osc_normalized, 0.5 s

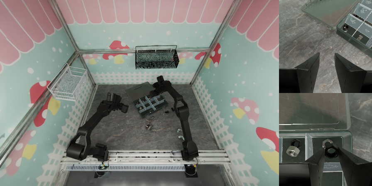R 551 -138 64, 36 19 -91, 47 -88 0, 18. L 355 195 156, 61 -29 -74, -42 -91 1, 23. Camera -128 38 895, 64 0 -77, -1 -100 0

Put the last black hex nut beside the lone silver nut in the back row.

[0.009, 0.011, -0.071, -0.003, 0.011, 0.009, 0.23, 0.000, 0.000, 0.000, 0.000, 0.000, 0.000, 0.44]
